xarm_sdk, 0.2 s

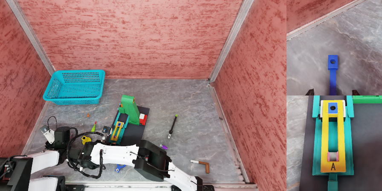R 207 97 87, 69 -18 -70, -24 -97 1, 44. L 255 415 46, 54 68 -50, 78 -62 0, 39. Camera -123 -66 882, 63 -1 -78, 0 -100 1
right.set_servo_cartesian([207.4, 97.1, 86.6, 178.9, -45.7, -13.1])
right.set_gripper_position(388)
left.set_servo_cartesian([255.2, 414.9, 46.0, -179.7, -60.0, 51.3])
left.set_gripper_position(343)

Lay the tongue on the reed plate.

right.set_servo_cartesian([207.2, 97.2, 86.5, 178.8, -45.7, -13.0])
right.set_gripper_position(389)
left.set_servo_cartesian([268.2, 428.5, 41.8, -180.3, -60.3, 51.6])
left.set_gripper_position(332)
